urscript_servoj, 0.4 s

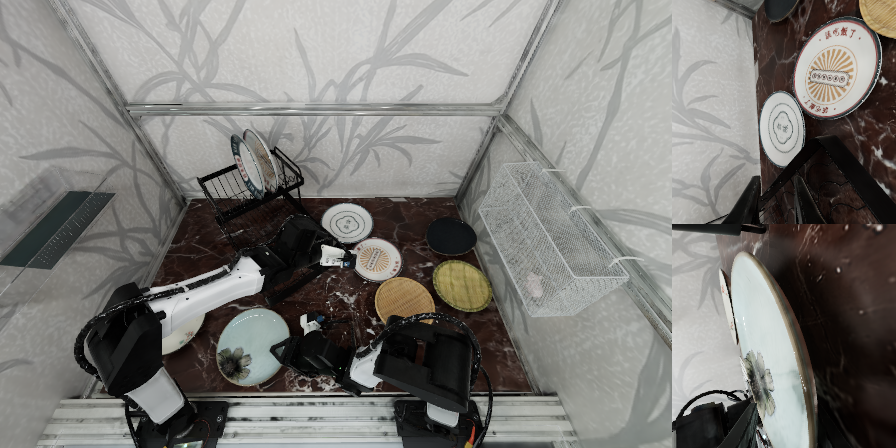R joints 68 106 29 49 -5 87, 142 91 31, 25 85 -47, -14 -45 -88, 39. L joints -43 103 76 -6 -1 69, 383 -55 184, 62 -55 -55, -61 9 -78, 23. Camera -49 -60 795, 64 0 -77, 0 -100 0
servoj([1.1899, 1.8523, 0.5027, 0.8555, -0.0788, 1.5262]) # right
rq_move(150) # right
servoj([-0.7533, 1.7891, 1.3196, -0.1116, -0.0230, 1.2058]) # left
rq_move(193) # left

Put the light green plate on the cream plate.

servoj([1.1963, 1.8588, 0.5042, 0.8672, -0.0660, 1.5331]) # right
rq_move(255) # right
rq_move(190) # left
